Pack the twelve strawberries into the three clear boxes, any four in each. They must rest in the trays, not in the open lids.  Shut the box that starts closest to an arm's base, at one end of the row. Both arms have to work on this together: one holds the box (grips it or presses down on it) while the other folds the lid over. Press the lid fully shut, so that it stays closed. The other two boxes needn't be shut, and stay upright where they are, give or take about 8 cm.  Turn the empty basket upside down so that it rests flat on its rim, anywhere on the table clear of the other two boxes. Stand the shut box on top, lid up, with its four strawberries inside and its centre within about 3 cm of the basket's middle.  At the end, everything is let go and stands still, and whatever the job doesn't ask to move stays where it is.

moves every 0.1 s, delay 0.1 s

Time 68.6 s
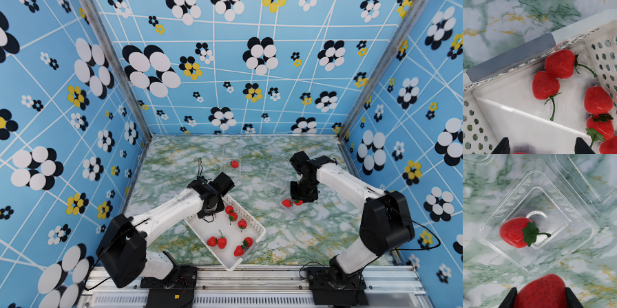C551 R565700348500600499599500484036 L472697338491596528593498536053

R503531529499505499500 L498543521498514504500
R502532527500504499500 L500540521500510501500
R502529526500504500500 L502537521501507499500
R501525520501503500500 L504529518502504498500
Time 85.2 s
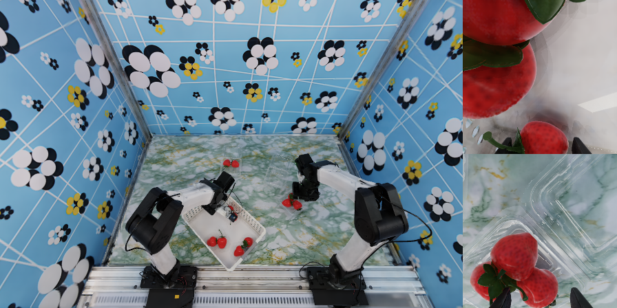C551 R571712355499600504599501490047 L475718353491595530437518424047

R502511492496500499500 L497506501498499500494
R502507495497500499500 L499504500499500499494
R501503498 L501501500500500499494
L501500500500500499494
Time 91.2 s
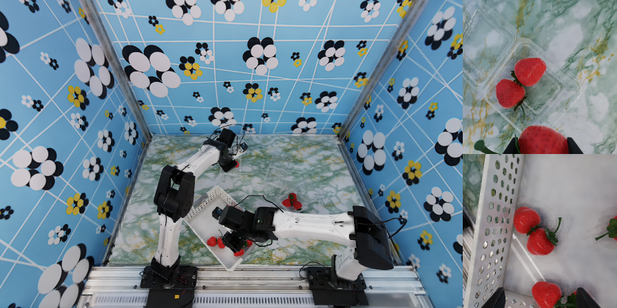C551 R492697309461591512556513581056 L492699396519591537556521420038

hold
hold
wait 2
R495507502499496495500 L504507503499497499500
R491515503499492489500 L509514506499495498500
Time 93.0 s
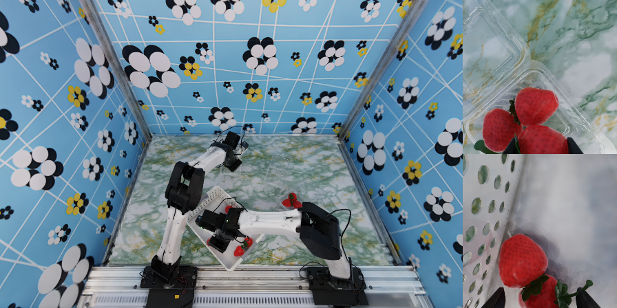C551 R482715312477597507545504589056 L497710404519590539571515431041

R510515498498499496494 L505512492498501501506
R511514498498499495494 L505511492
R511514498498499495494 L505510492
R511514498498499495494 L505510492
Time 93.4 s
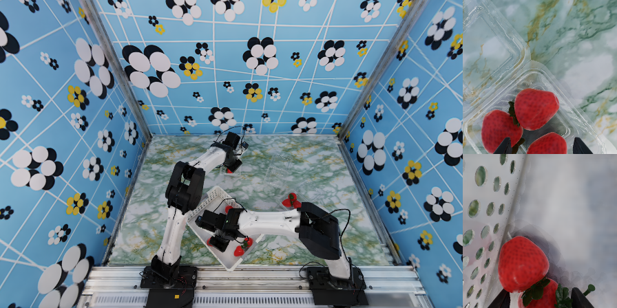C551 R482716312476597508545504589048 L497711404519590539571515431050

R511513498498499495494 L504509493
R507509498499499497494 L502505496
R504503498499499498494 L500502498
R502501499500499499494
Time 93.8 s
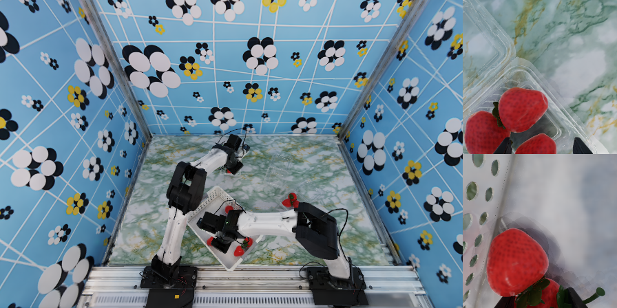C551 R484719312480598507544503590040 L499713403519591537570514430050

R502501499500500499494
R502500499500500499494
R502500500499500499495
R502500500499500499495
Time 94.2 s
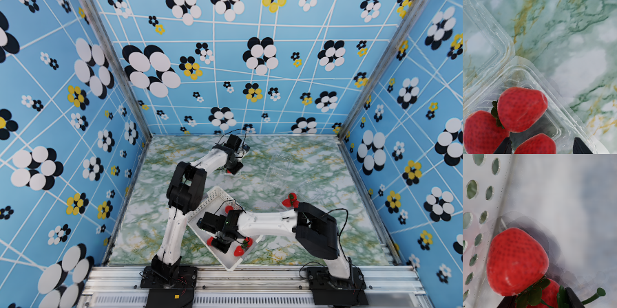C551 R484719312480598506544503590038 L499714402518591537570514430050

R506481498500500499507 L498483498499500501500
R510462496 L497467495
R514443496 L490456483497500502500
R512426498500499501500 L483448474496500503500
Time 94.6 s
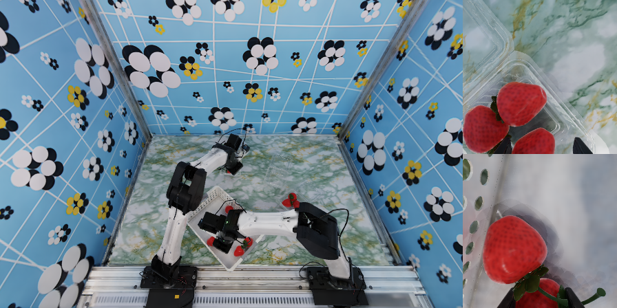C551 R487718311484599505544502590038 L498712401517592535570514430050

R508426500501499504500 L476448466495501504500
R511436501501499503500 L471453463495501504500
R517451500500498500500 L467465460494501505500
R514464501 L472478468494501505500
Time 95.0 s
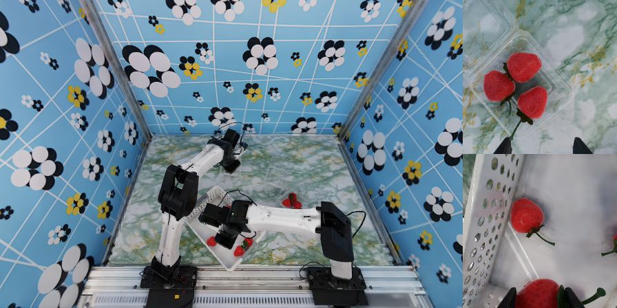C551 R490700310484599505543502590038 L493700393515594531570513429050

R519470506500499501500 L470479471494501505500
R525471509500499502500 L468477471494501505500
R531471513 L464473465494502505500
R525475510501499503500 L469473471496502504500
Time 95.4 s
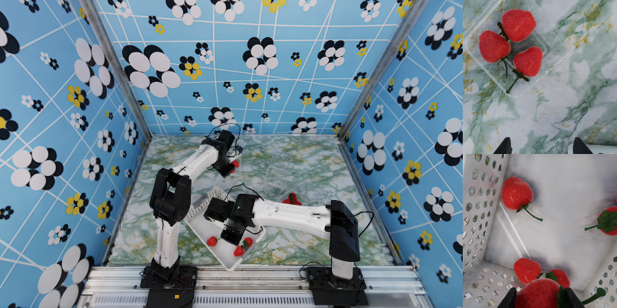C551 R497695312488599504542502591038 L486697384510596525569511428050

R528481510501498502500 L471476470496502504500
R531486512500497501500 L472481468495502504500
R539488514500497501500 L469484462493502505500
R531486514501498502500 L473484468495501504500
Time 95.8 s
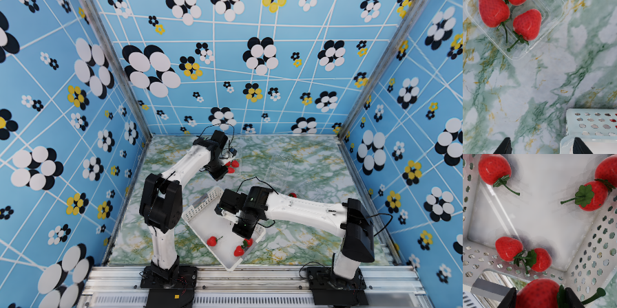C551 R507692316490599503542501591038 L478692376507598520568510427050

R530485512501497503500 L476485467495501504500
R531486513501496503500 L478487465494502504500
R537488515501496502500 L478489460493502505500
R528488513502497503500 L481489468495501504500
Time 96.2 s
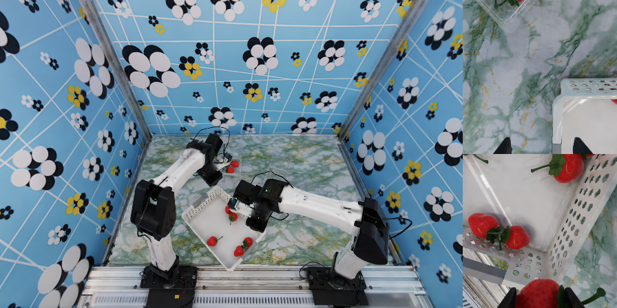C551 R517691320492600502541501591038 L473691368504599515567509427050

R527488512501496503500 L485490466495501504504
R529489513501495502500 L489492463494501504500
R534490514501495501500 L492493459493501505500
R538491518501496501500 L498494453492501505500
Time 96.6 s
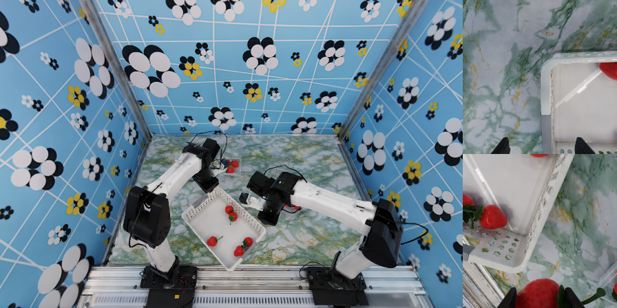C551 R529691326493600502541501591038 L468691359499600510567508426053

R537493518501495501500 L504494450492501506500
R531494515501495501500 L504495454492500505500
R527497514501494501500 L507496455492499505500
R526500514501494501500 L509498455492498506500
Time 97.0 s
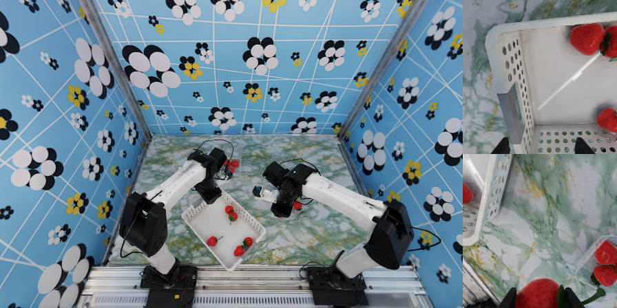C551 R541691333495600500540501592038 L471691346495600503564505423053

R525501515502495501500 L510499455492498506500
R524502517502495501500 L511500455492498506500
R521503519503495501500 L510501455492497506500
R519504520503495501500 L510502456492497506500
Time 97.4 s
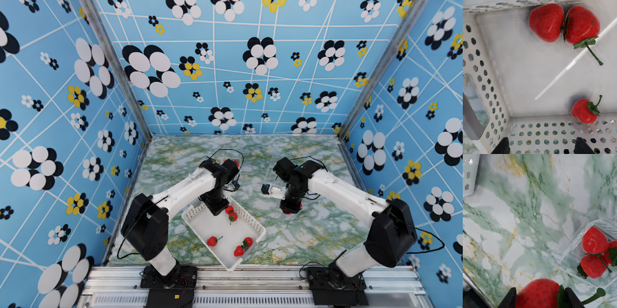C551 R551693337497600498538502592038 L477694334489599496562504422053

R521507521503495500500 L507503454491497506500
R521510520502495499500 L503504456491496506500
R520510519502495499500 L500504458491496506500
R513506515502496499500 L497500468492497505500
